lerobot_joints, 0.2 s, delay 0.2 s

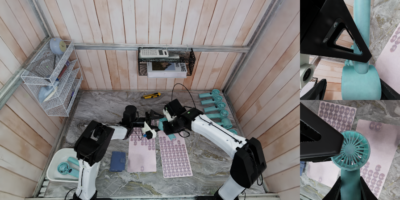R joints 34 98 81 -51 -3 18, 327 -75 147, 28 25 -93, 30 -94 -17, 31. L joints -26 120 62 46 62 81, 370 -42 149, 3 -100 -9, -32 8 -94, 80. Camera -93 48 896, 64 -3 -76, -2 -100 3
{"right_j1.pos": 34.4, "right_j2.pos": 98.1, "right_j3.pos": 80.7, "right_j4.pos": -50.6, "right_j5.pos": -2.7, "right_j6.pos": 18.3, "right_grip.pos": 32, "left_j1.pos": -26.0, "left_j2.pos": 119.9, "left_j3.pos": 62.5, "left_j4.pos": 46.2, "left_j5.pos": 61.6, "left_j6.pos": 81.0, "left_grip.pos": 84}

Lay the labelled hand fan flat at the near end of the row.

{"right_j1.pos": 34.0, "right_j2.pos": 95.8, "right_j3.pos": 78.0, "right_j4.pos": -48.9, "right_j5.pos": -0.3, "right_j6.pos": 21.4, "right_grip.pos": 0, "left_j1.pos": -18.9, "left_j2.pos": 113.0, "left_j3.pos": 52.0, "left_j4.pos": 50.2, "left_j5.pos": 60.5, "left_j6.pos": 77.0, "left_grip.pos": 84}
